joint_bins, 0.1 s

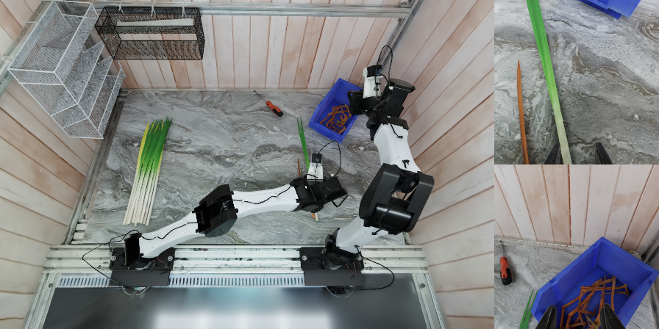R joints -18 93 73 -5 -24 -11, 486 -395 255, 91 13 -40, 14 -99 -1, 32. L joints -74 154 138 -38 -38 -55, 267 -278 56, 72 -29 -63, -21 -96 20, 27. Camera -140 -26 895, 48 -1 -88, 0 -100 1

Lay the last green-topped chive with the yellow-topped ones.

128 128 128 128 127 128 83 128 127 125 130 128 128 73
